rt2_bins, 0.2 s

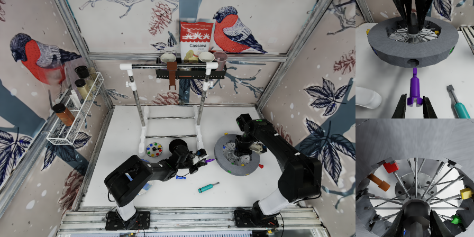R 296 -259 130, 1 1 -100, -99 16 -1, 32. L 250 -72 108, 21 -90 -38, -98 -22 -1, 18. Camera -93 87 894, 63 -2 -77, -1 -100 1

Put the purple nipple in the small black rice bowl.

0 128 128 128 128 128 128 255 128 128 128 128 128 128 255
